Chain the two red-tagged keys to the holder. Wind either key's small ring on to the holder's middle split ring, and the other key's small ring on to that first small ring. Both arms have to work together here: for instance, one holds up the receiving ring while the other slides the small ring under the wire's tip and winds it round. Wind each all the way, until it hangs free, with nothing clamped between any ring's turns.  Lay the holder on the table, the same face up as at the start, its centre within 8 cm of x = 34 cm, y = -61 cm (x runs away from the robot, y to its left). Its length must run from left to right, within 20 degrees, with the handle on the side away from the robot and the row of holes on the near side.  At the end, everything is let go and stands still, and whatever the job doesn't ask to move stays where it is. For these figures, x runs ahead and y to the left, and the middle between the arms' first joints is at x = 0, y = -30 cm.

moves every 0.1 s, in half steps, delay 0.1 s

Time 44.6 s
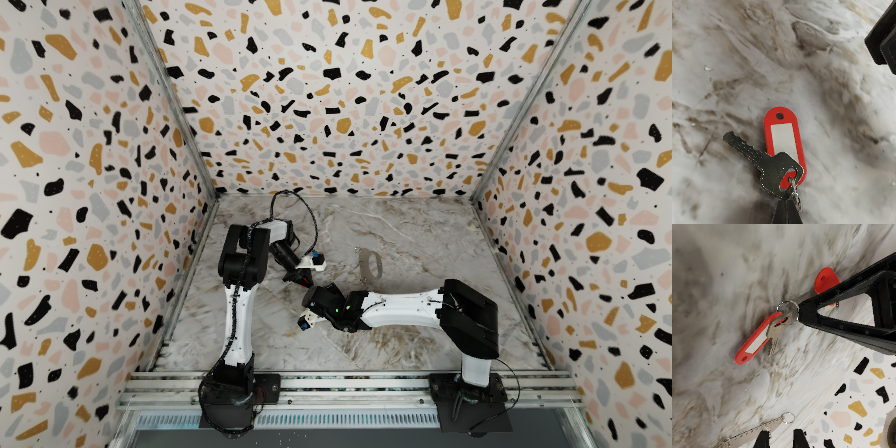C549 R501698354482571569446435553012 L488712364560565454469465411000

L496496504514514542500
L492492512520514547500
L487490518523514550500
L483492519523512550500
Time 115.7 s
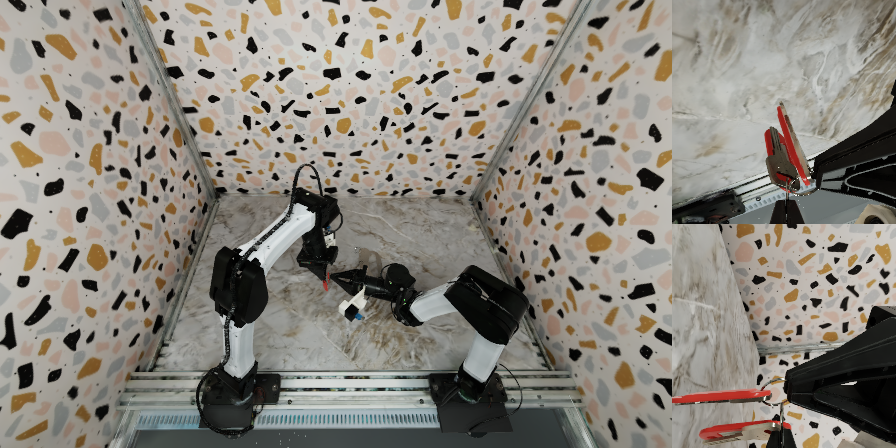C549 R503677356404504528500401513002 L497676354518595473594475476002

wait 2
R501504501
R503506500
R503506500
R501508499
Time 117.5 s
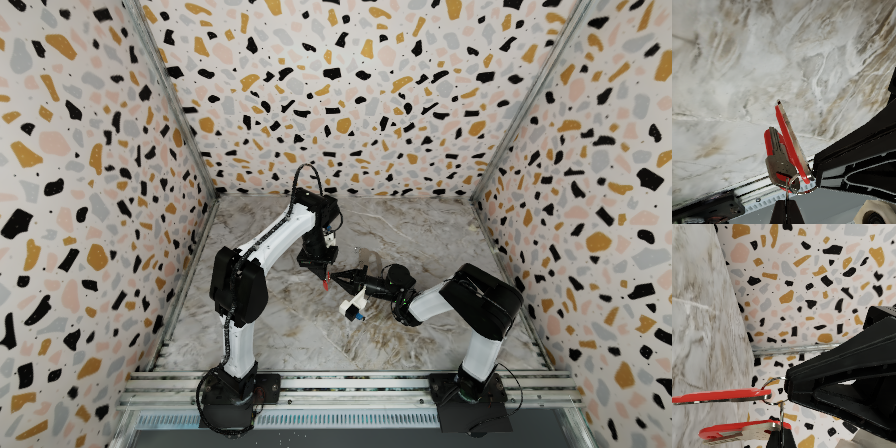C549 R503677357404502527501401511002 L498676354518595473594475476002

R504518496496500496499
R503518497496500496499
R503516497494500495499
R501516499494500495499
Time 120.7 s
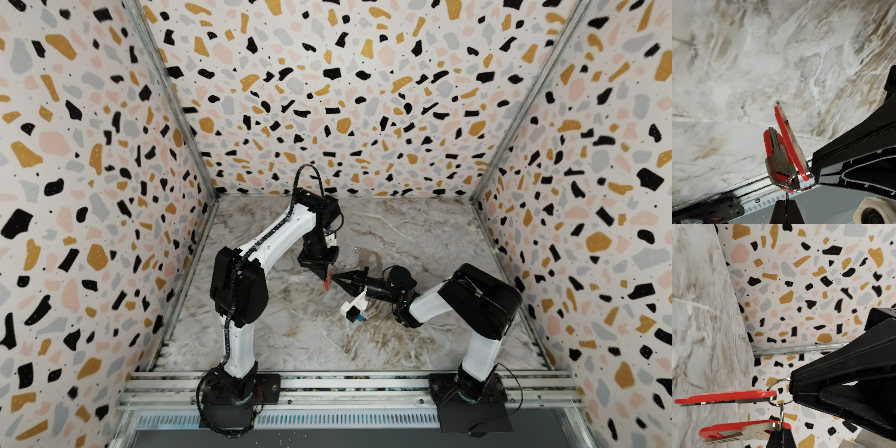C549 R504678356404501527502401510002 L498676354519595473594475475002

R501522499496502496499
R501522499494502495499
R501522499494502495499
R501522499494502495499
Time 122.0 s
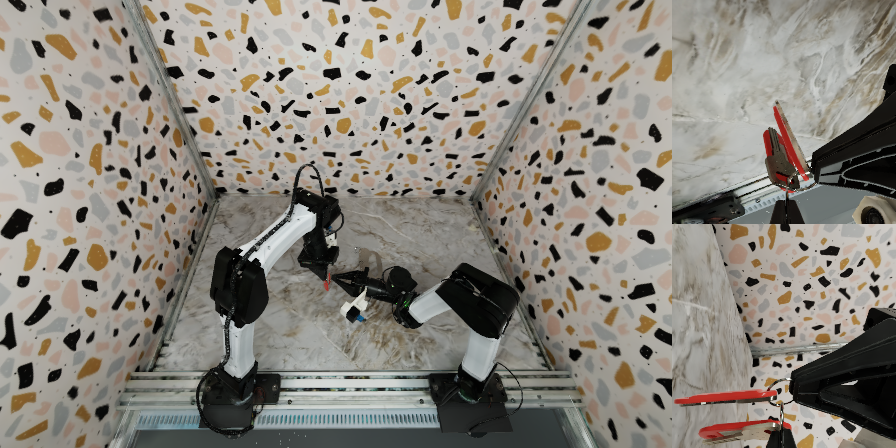C549 R504678356404500527503401510002 L498676354518595474594475475002

R501530496495502493499
R502532494494502492499
R502532494494502492499
R502532494494502492499
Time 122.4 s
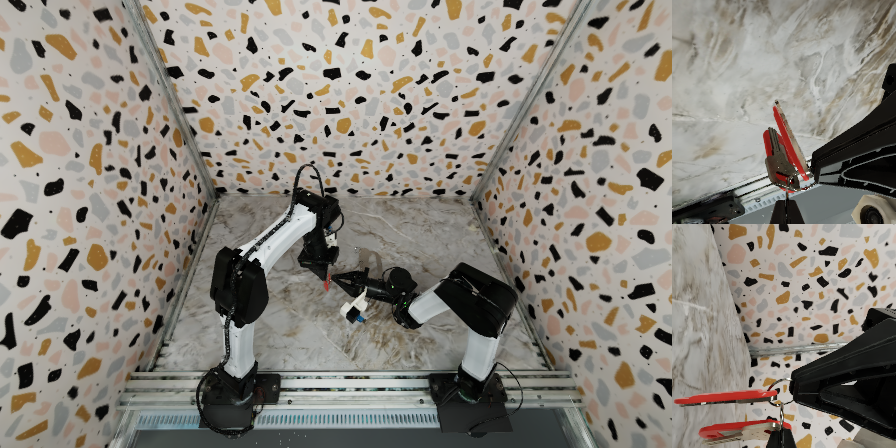C549 R504678356404499527504401509002 L498676354518595473594475475002

R501532496492500491499
R503532497492500491499
R501532496492500491499
R501532496492500491499
R500532494492500491499
R501532496492500491499
R501532496485500490499
R501530496477502487499
R501530496471502485499
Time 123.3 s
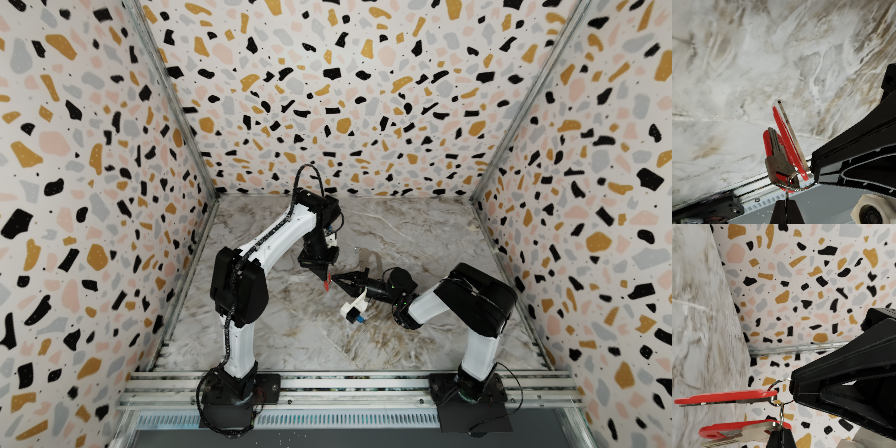C549 R504678356404499527504401510002 L498676353519595473594475475002

R501530496465502482499
R500530497463502481499
R500530497462502482499
R500530497462502482499
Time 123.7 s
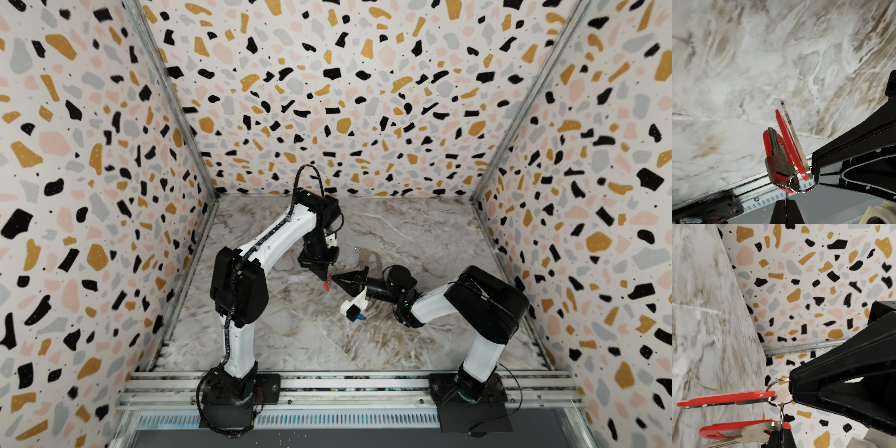C549 R504678356404506527500403522002 L498676353519594473593475475002

R500530497462504482499
R500530497463504481499
R500530497463504481499
R501530499463504481499
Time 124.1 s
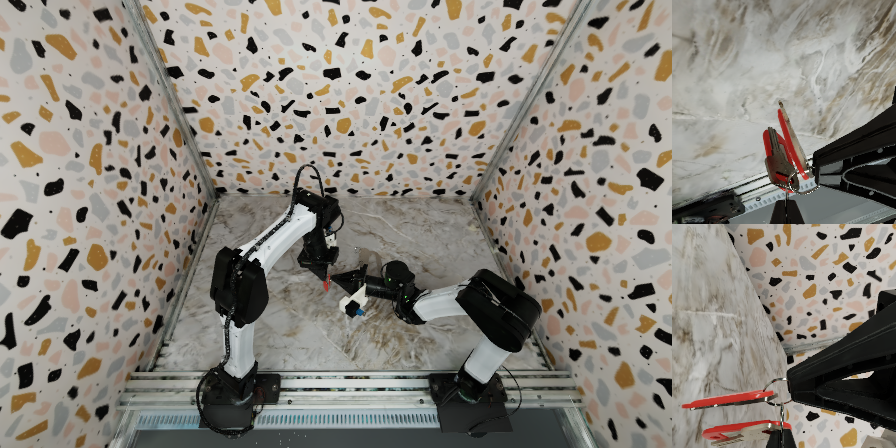C549 R504678356404512526497406533002 L498676353518595473594475475002

R503530497462504482499
R504530496471502485499 L506498500
R504528496477502487499 L506498500
R504528496484502488499 L506498500
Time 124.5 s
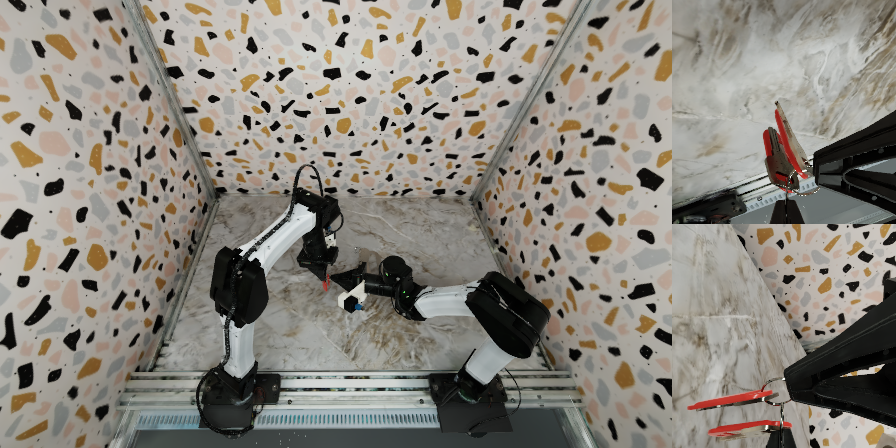C549 R503678356405519525494410544002 L497676353517595473594476475002

R504528496487502488499 L507500501
R504528496488502489499 L507500501
R504528496488502489499 L507500501
R504528496491502489499 L507500501
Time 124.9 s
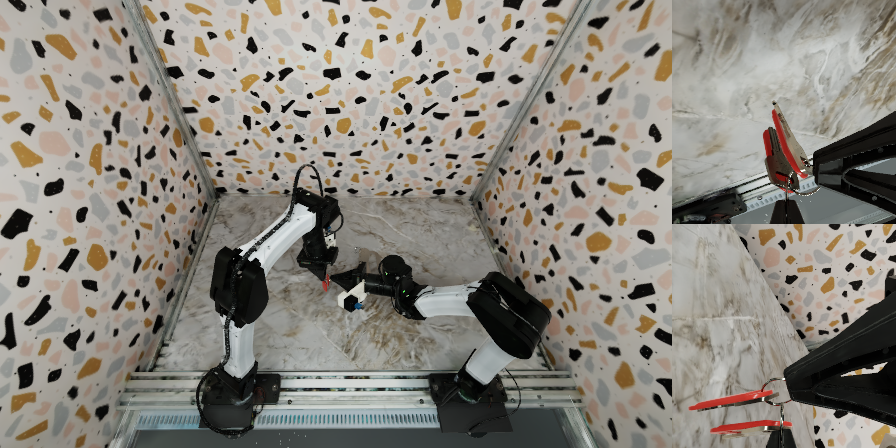C549 R503678356405519525494411546002 L497676353517595473594476475002

R505528497491502489499 L507500501
R505528494491502489499 L507500501
R507530493491502489499 L506500502
R505532491491502489499 L506500502
R506532490491502489499 L506500502
R506534490491502489499 L504500501
R508534488491502489499 L504500501
R506536487491502489499 L504500501
R508536485491502489499 L504498501
R506536484491502489499
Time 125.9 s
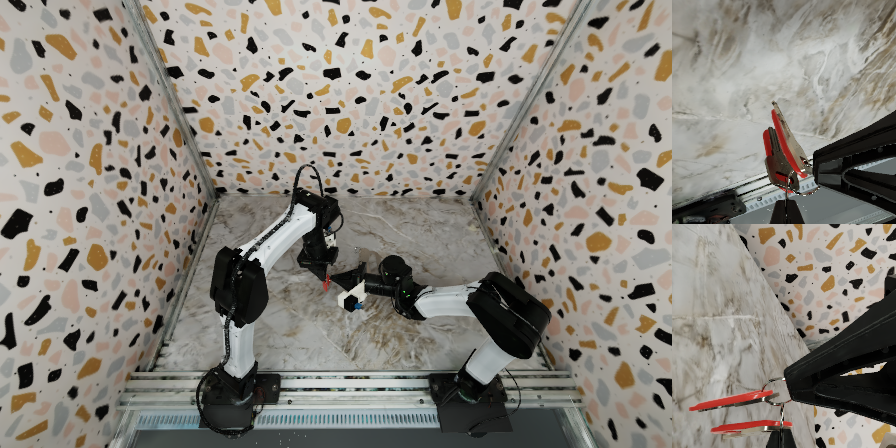C549 R503678356405519525494411546002 L498676353518595473594476475002

R506538481491500489499
R505538483489500488499
R505538483489500488499
R505538483489500488499
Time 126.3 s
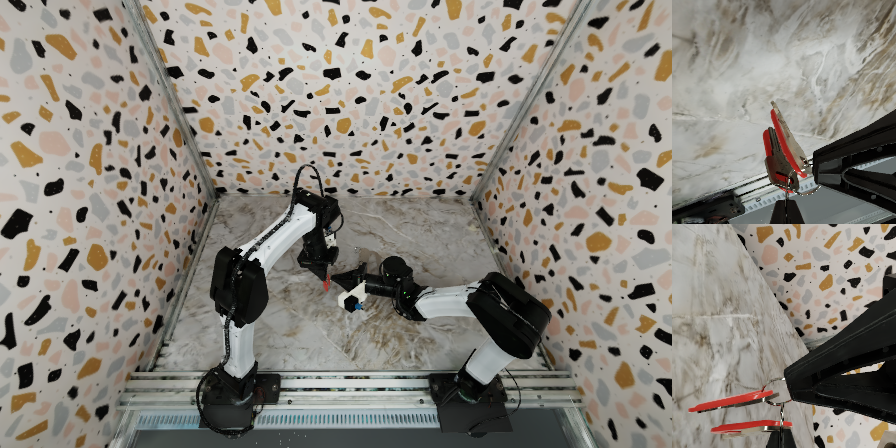C549 R504678356405519526495411546002 L498676353518595473594475475002

R505538483489500488499
R505538483489500488499
R505538483489500488499
R505538483489500488499
R505538483489500488499
R504540480489500488499
R506544478489500488499
R506548478489498488499
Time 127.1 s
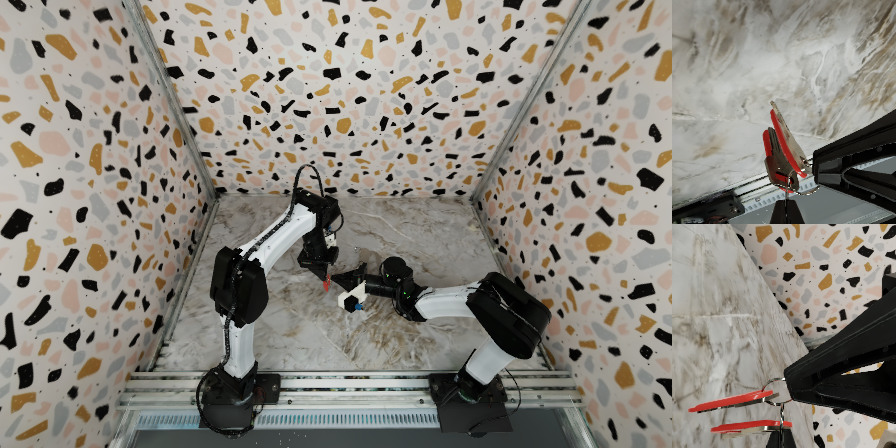C549 R504678356405518526495411546002 L498676353518595473594475476002

R507552477489498488499
R507554477488498487499
R508558475489498485499 L497500503
R508562475488498484499 L495500503
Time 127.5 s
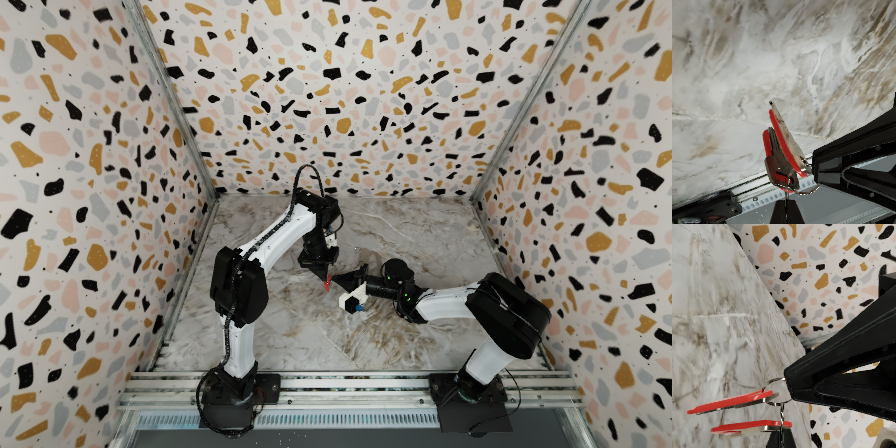C549 R504678355405517528497410544002 L499676353520594472593473476002

R508564475488498484499 L495500503
R510568474486496482499 L495500503
R510572474486496482499 L495500503
R508572473485496481499 L495500503
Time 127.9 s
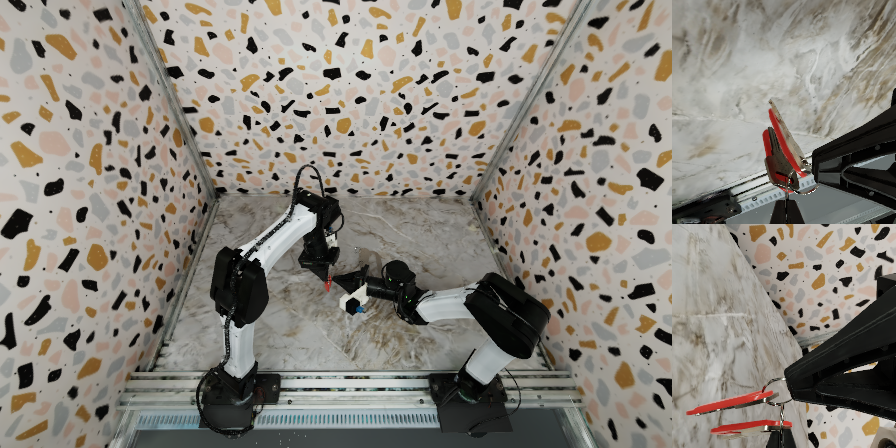C549 R505678355405515528499410543002 L499676353520594472593473475002

R507570474485496481499 L495500503
R506558481483496480499 L493500505
R503546487482496478499 L493500505
R500534494482496478499 L493500505
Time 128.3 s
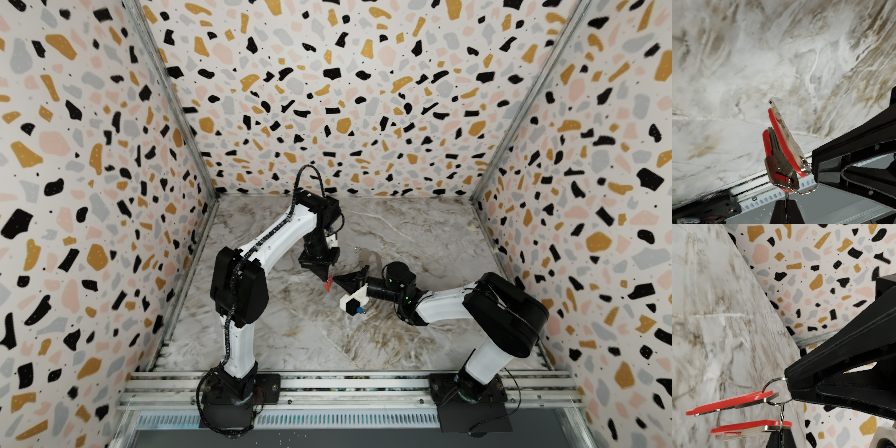C549 R505678355405515528499410543002 L499676353519594472593474475002

R499522499483496480499 L495500503
R501522496486496482499
R501524490489496488499
R503524487492496491499 L504498498
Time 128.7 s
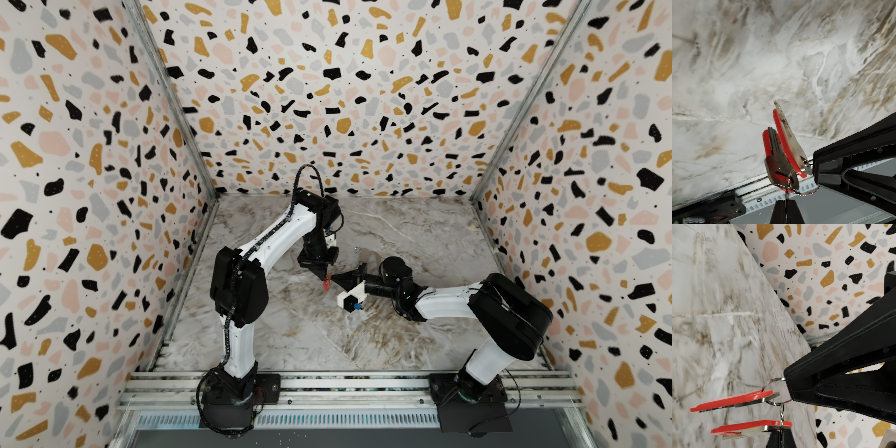C549 R504678356406520527495412547002 L498676354518595473594476475002

R503522487492496491499 L504498498
R503522487492496491499 L504498498
R503524487492496491499 L504498498
R503524487492496491499
R503524487492496491499
R502516491492496491499
R500508494492496491499
R497500497492496491499
R496494502494496492499
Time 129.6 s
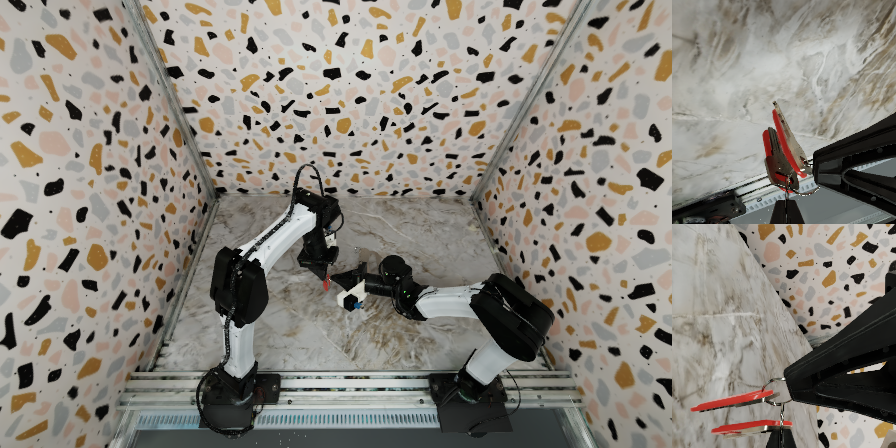C549 R503678356406522526493413548002 L498676354517595474594476475002

R497496500505498494499 L504502498
R499498499517498499499 L504502498
R500498497526498504499 L503502497
R500498500532498507499
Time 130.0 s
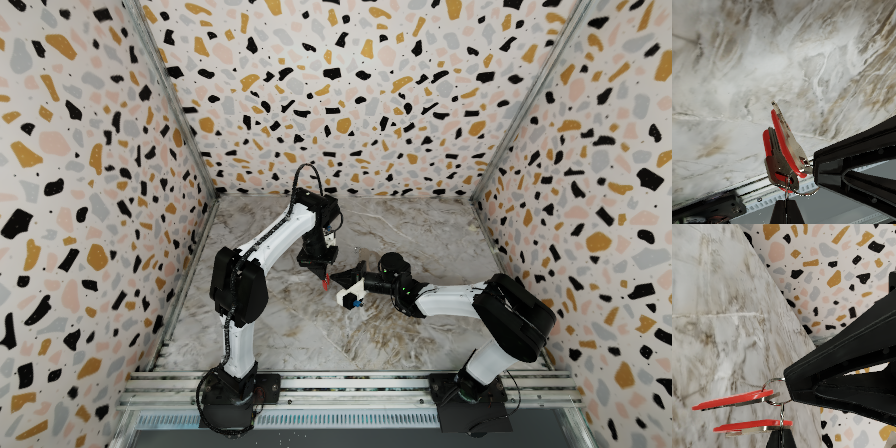C549 R503677356406523525492412548002 L497676354518595474594476476002

R499496501536498508499
R497496500539498508499
R497496500539498508499
R497494500540498509499
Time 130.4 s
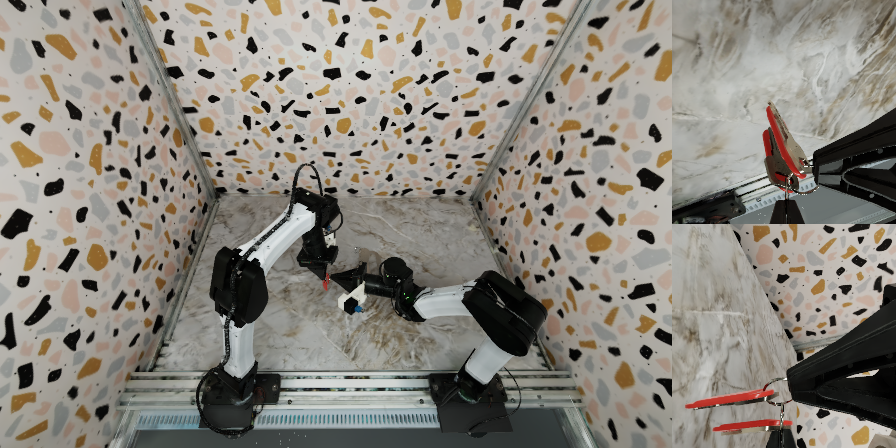C549 R503677356405515527495406535002 L497676354518595474594475476002

R497492500539498508499
R497490500539498508499 L503502497
R499490499530498505499 L503502497
R499490499523498504499 L503502497
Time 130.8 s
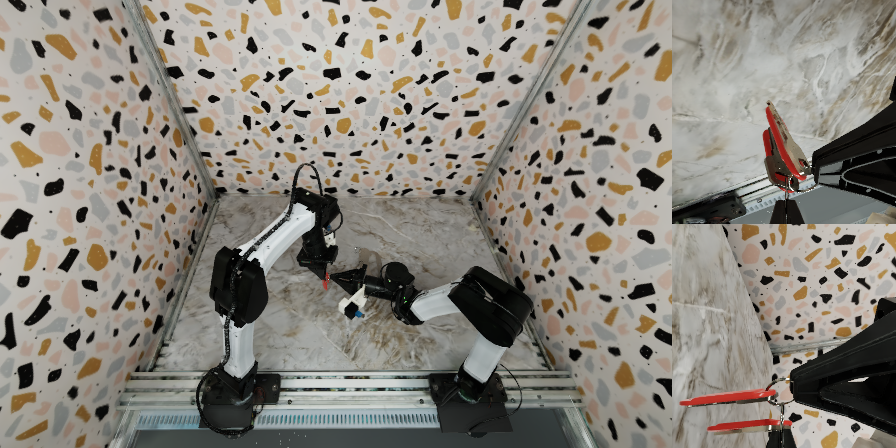C549 R503678357404507527499402521002 L497676354518595474594476476002

R497490497514500502499 L503502497
R497490497511500502499 L501502496
R497492497510500501499 L501502496
R499492499509500502499 L501502496
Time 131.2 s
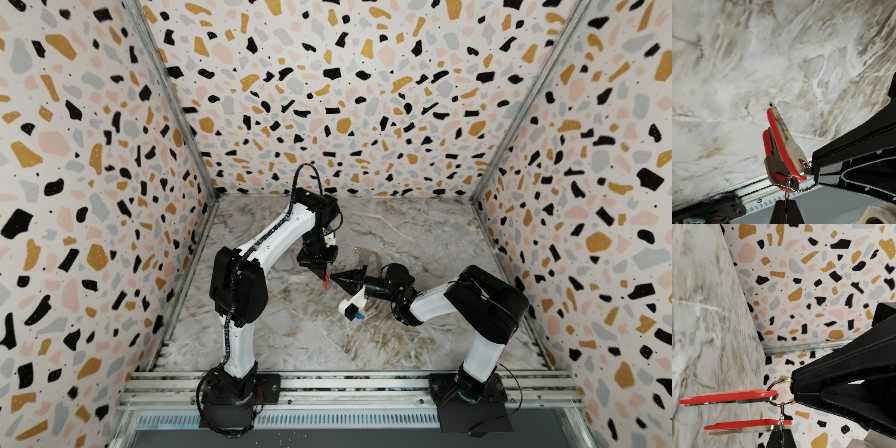C549 R503678357404505527499401517002 L497676354518595474594475476002

R497490500509500502499
R497490500506500502499
R497490500
R497490500
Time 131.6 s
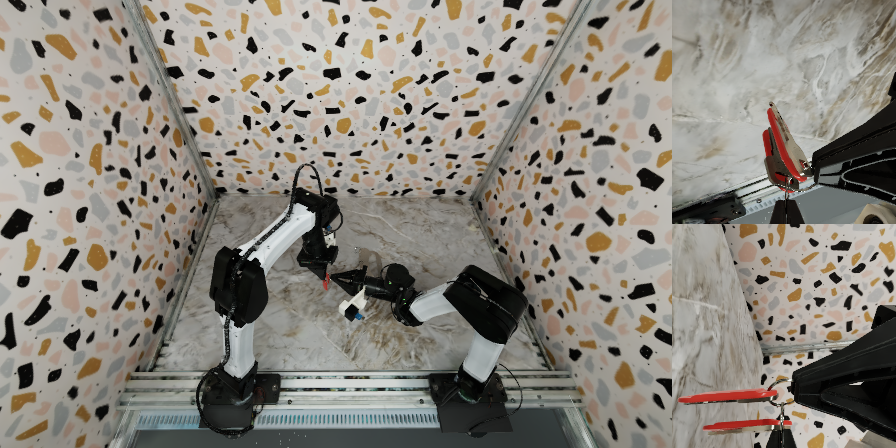C549 R503678357404505527499401514002 L498676354518595474594475476002

R500498497
R501504496
R502506494
R502510491
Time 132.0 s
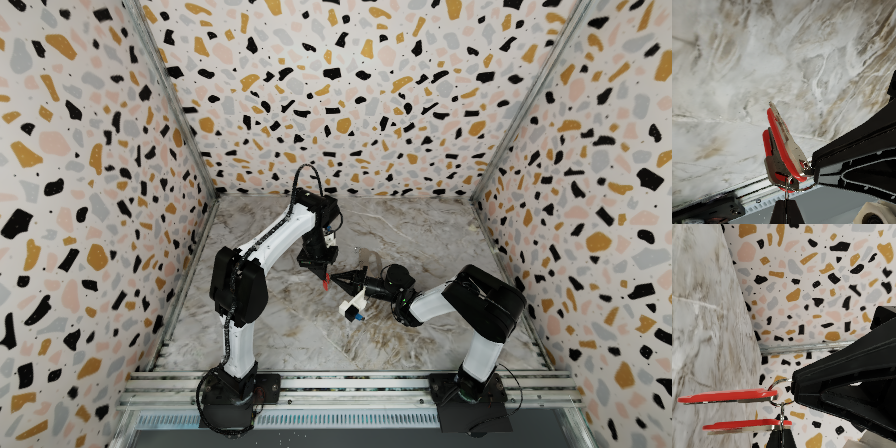C549 R503678356404504527500401513002 L498676354519595473594475476002

R502514491
R502520491
R502520491
R499520492488500495499
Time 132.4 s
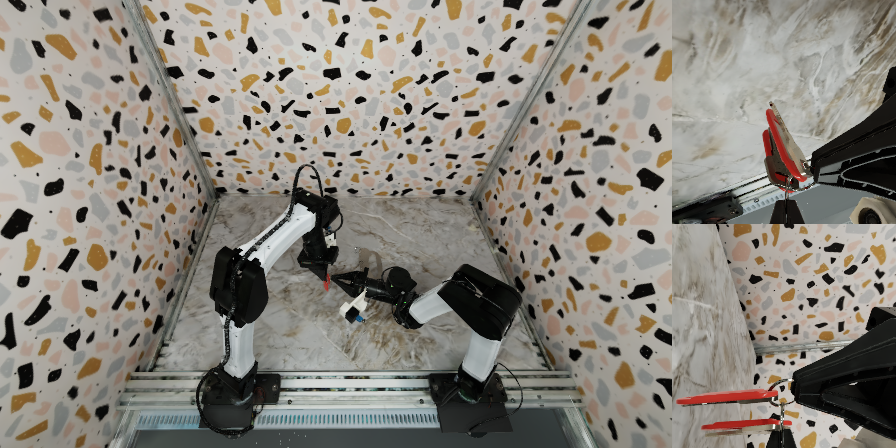C549 R504678356404501528502401511002 L498676354519594473594474476002

R499520492478500491499 L496498502
R499520492470500489499 L496498502
R501520493464500487499 L497498503
R500520494459500485499 L497498503
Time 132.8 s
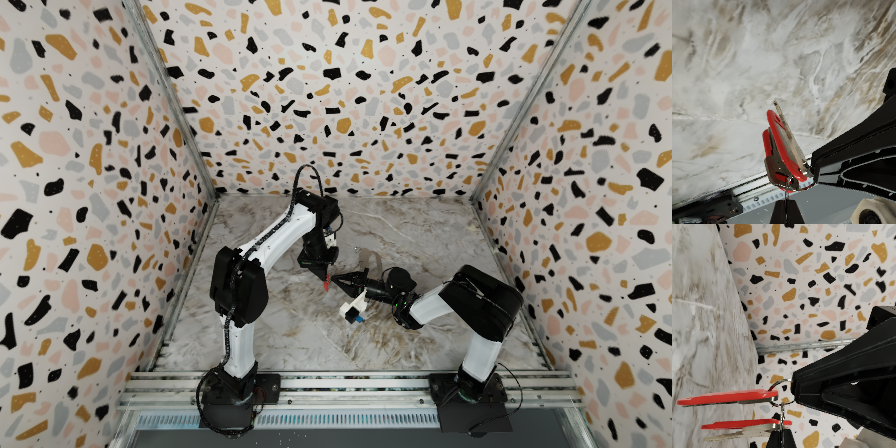C549 R504678355404503528501401514002 L498676353519594472594474476002

R500520494457500486499 L496498504
R498520496455502487499 L495500506
R498520496455502487499 L496500504
R498520496455502487499 L496500504
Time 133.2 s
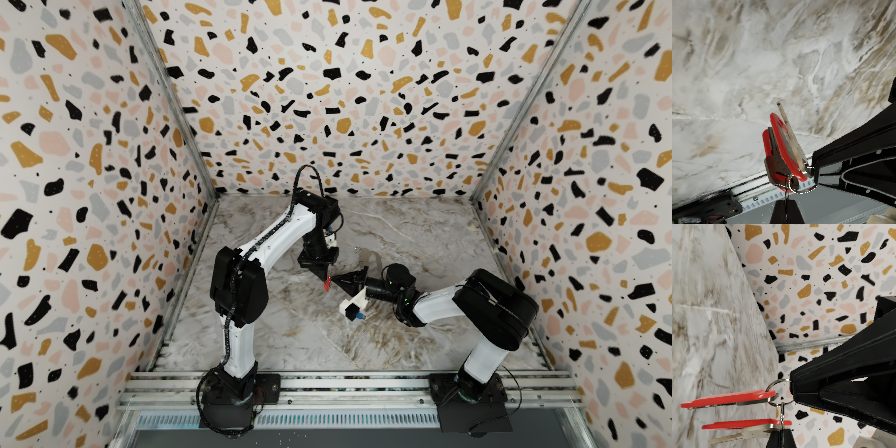C549 R504678355405511528497404529002 L498676353519594472594474476002

R501520496457502486499 L498498506
R501520496457502486499 L499498504
R502520494457502486499 L499498504
R502520494462502488499 L499498504
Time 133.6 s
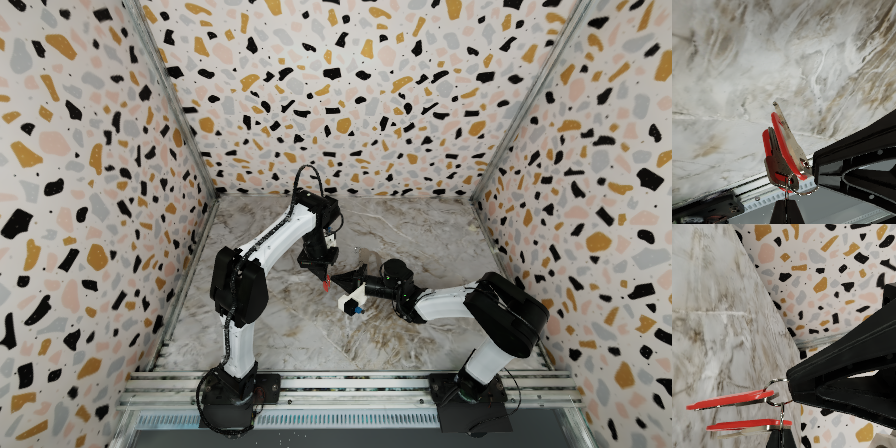C549 R504678356405518527494409540002 L498676353518594473594475476002

R504520493471502490499
R504518493478502491499
R504518493483500493499
R504518493484500494499
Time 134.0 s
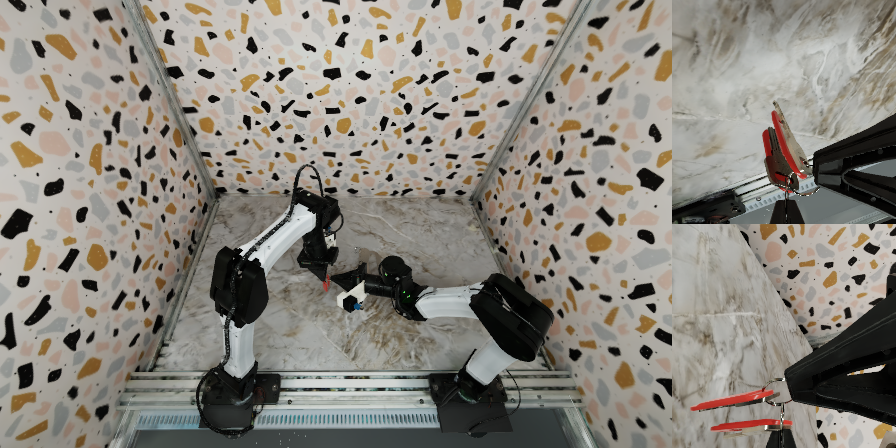C549 R503678356406521526493412547002 L498676353518595473594475475002

R504518493484500494499
R505518494484500494499
R505518494484500494499
R505518494484500494499
R505520494485500492499
R505520494485500492499
R505526488485500492499
R506532484485500492499
R506536481485500492499
R507540477485500492499
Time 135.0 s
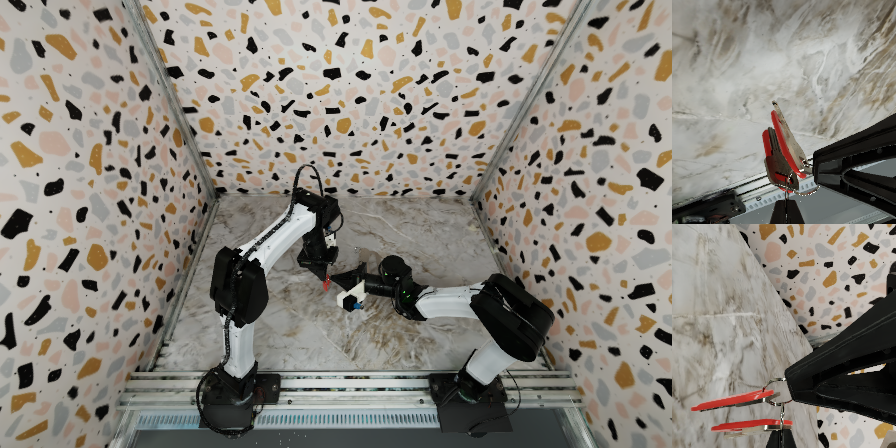C549 R503678356406521527494412547002 L498676353518595473594475475002

R507542477485500492499
R507542477486502498499
R506544476487504502499
R504544477489504506499
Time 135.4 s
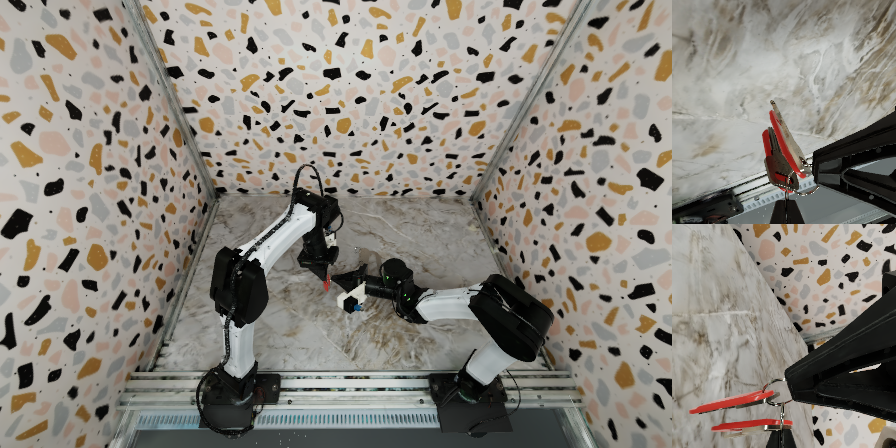C549 R504678355406517530499411545002 L498676353519594473594474476002

R503544479489504506499
R503544479489504506499 L497502503
R503544479488506508499 L497502503
R503544479489506509499 L497502503
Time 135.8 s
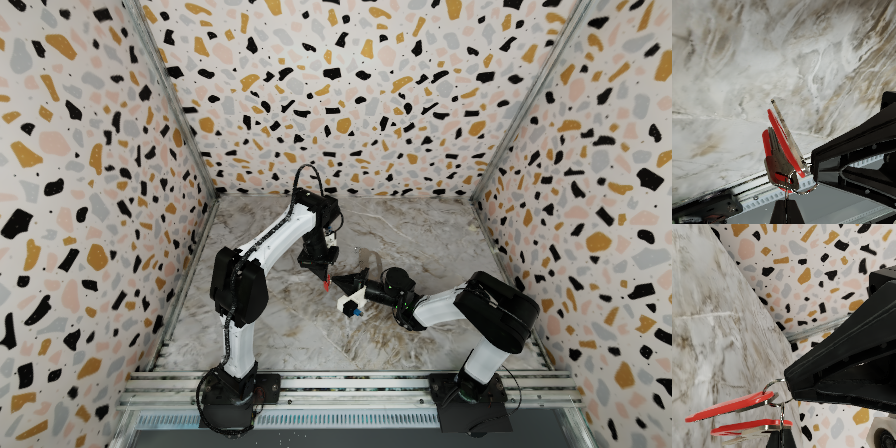C549 R504678355407507535509409541002 L498676353519594472593474476002

R502544480489504509499
R500544482491504508499
R500544482491504508499 L497502503
R500542482487500502499 L497502503
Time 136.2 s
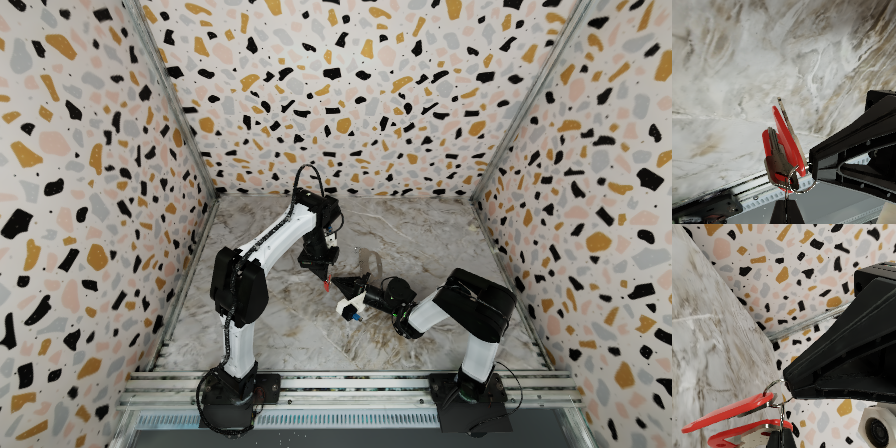C549 R504678355408497540520409537002 L498676353519594472593474476002

R500542482486498495499 L497502503
R500542482484494491499 L497502503
R499544483482494490499 L497502503
R499542483482492490499 L496502502
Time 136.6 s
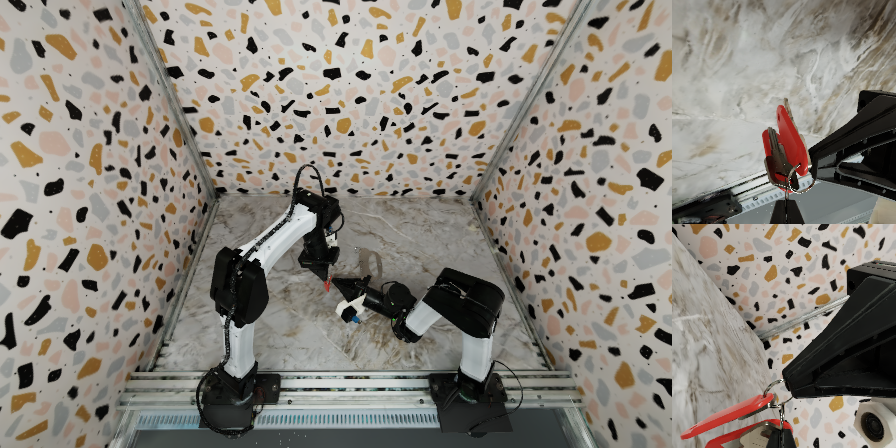C549 R504679354410493542524410536002 L499676353519594472593474475002

R499542483484492488499 L496502502
R497542482484492488499 L496502502
R497544482484492488499 L496502502
R499540486482490484499 L496502502
R499536489480488480499 L496502502
R499532492479484476499
R500530494477482472499
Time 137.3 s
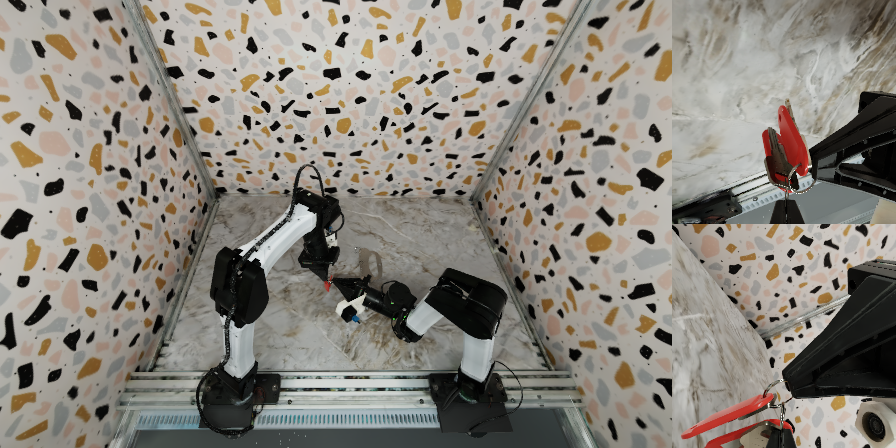C549 R504679354409496542521410538002 L499676353519594473593474475002

R498528493479480473499
R500524494479482473499
R500522494480482474499
R501518496483484474499 L498500496
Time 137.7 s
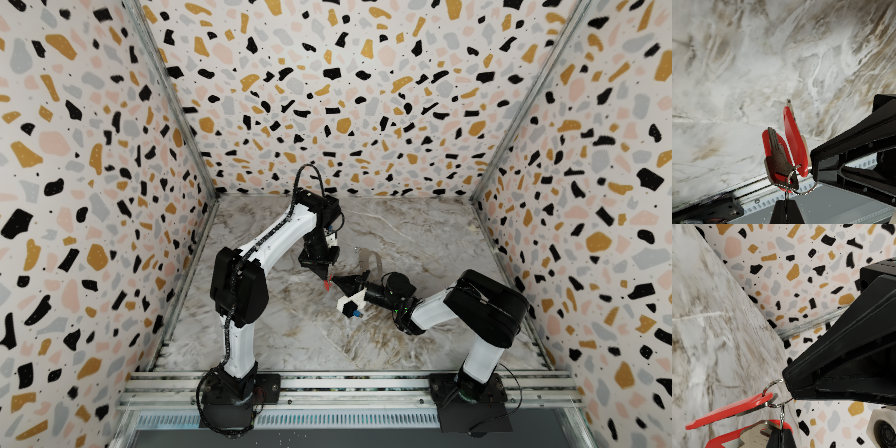C549 R504678355407505537512411543002 L499676354519595474593475475002

R502518494485486481499 L498500496
R504520493486490485499 L500500494
R504518493488494489499 L500500494
R504518493490494491499 L500500494
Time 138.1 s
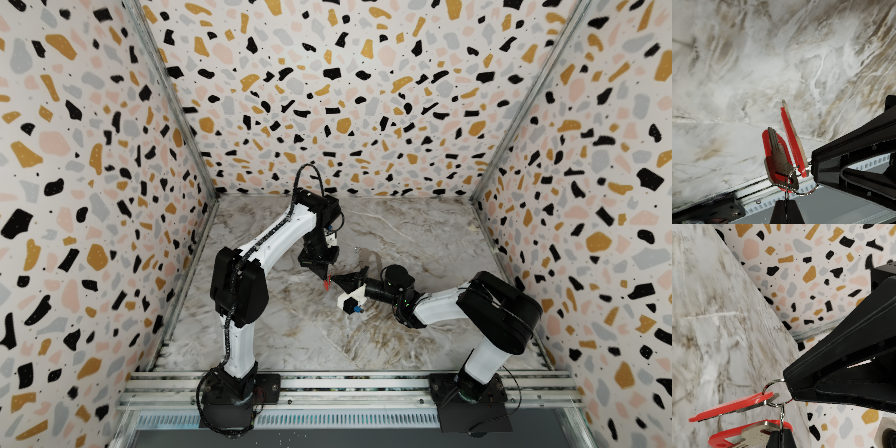C549 R504678356406512533505411546002 L498676354518595474594475475002

R504518493490496491499 L500500494
R505518491491496492499 L500500494
R505518491491496492499 L500500494
R505518491491496492499 L500500494
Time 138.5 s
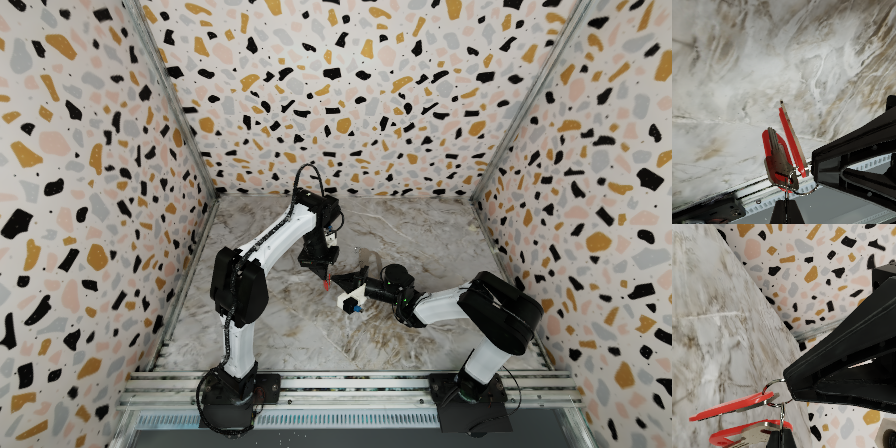C549 R504678356406512532504411546002 L498676354518595474594475475002

R506518490491496492499 L500500494
R506520490491496492499 L501500496
R508520488490496494499 L501500496
R509520487490496494499 L501500496
R510522485491496492499
R510522485491496492499
R512522484491496492499
R512524484490498494499
R513524482490498494499
R515526484490498494499
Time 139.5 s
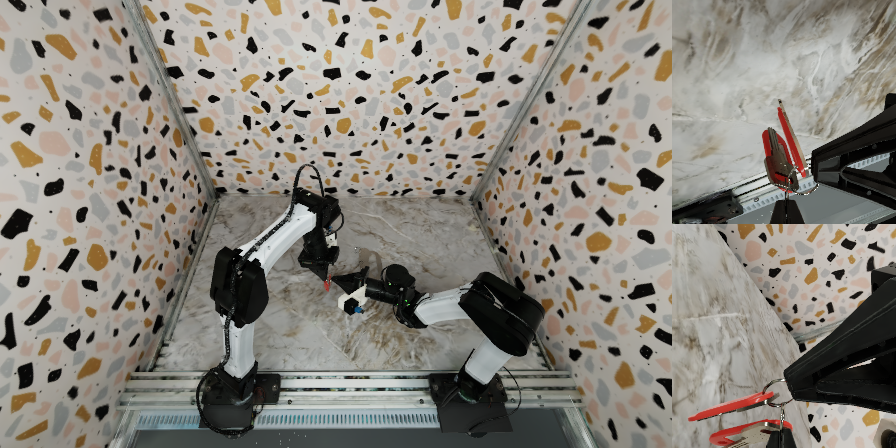C549 R504678355406512532504411546002 L499676353519594473593474475002

R515526486490498491499
R513528485490498491499 L496502502
R512528487490498491499 L495502503
R512528487490498491499 L495502503
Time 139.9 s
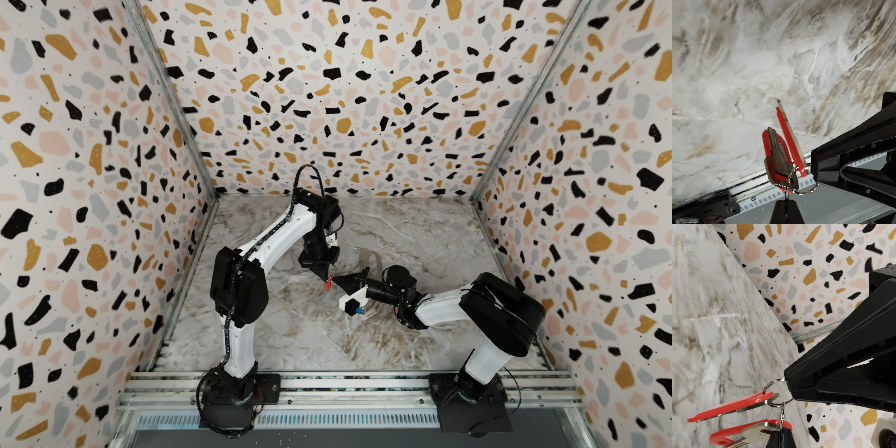C549 R505678355406512532505411546002 L499675353520594472593473476002

R511528488490498491499 L495502503
R512528489490498491499 L496502502
R511528488488498492499 L496502502
R512528487490498491499 L496502502
R512528487490498491499 L497502503
R511528488490498491499 L497502503
R513532482488498492499 L497502503
R514538475488498492499 L496502502
R514542469490498491499 L495502503
R512546468488498489499 L493502505
R511546470487496491499 L492500509
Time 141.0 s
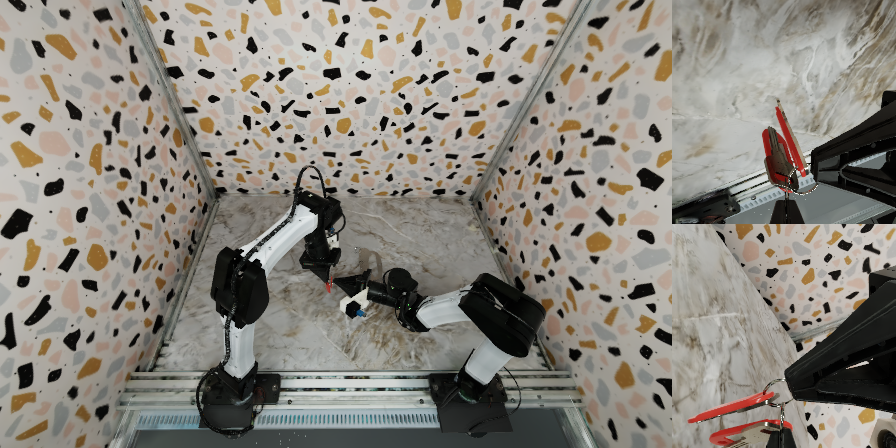C549 R506678354406510533506411544002 L500676352520594471593473475002

R511548467485494490499 L491500510
R511552464484494488499 L491500510
R510556461484492488499 L489500512
R509556463475492486499 L488500513506498502500
